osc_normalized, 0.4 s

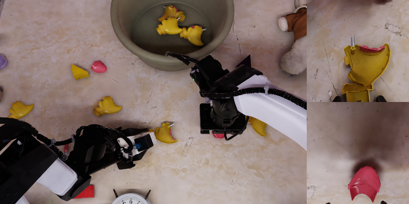R 257 -127 50, -2 0 -100, 0 -100 0, 51. L 240 58 21, 49 -72 -49, -87 -35 -36, 37. Camera -7 -1 850, 39 4 -92, 2 -100 -4

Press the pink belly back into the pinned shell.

[0.000, 0.000, 0.000, 0.000, 0.000, 0.000, -0.10, 0.005, 0.005, 0.001, 0.000, 0.000, 0.000, 0.21]
